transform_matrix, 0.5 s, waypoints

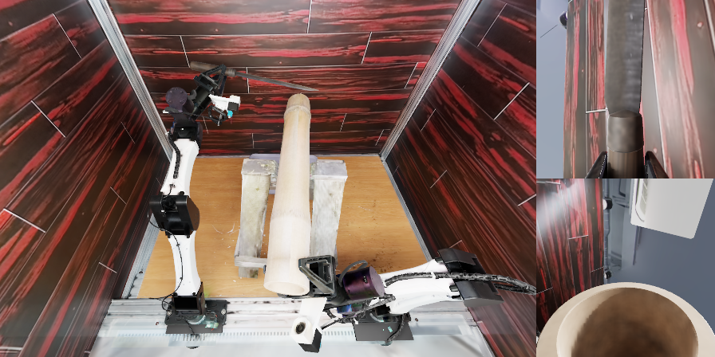R 7 29 462, 6 66 74, -8 -74 67, 76. L 583 197 551, 68 -60 42, 56 5 -83, 25. Camera -118 58 878, 63 0 -78, -1 -100 -1
right matrix: -0.995 -0.085 0.061 0.007 0.104 -0.740 0.665 0.029 -0.011 0.667 0.745 0.462; gripper: 0.076
left matrix: -0.477 0.558 0.679 0.583 -0.796 0.052 -0.603 0.197 -0.372 -0.828 0.419 0.551; gripper: 0.025

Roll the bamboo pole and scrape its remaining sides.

right matrix: -0.995 -0.083 0.062 0.007 0.103 -0.725 0.681 0.031 -0.011 0.684 0.730 0.459; gripper: 0.036
left matrix: -0.476 0.571 0.669 0.580 -0.794 0.050 -0.606 0.196 -0.379 -0.819 0.430 0.556; gripper: 0.000
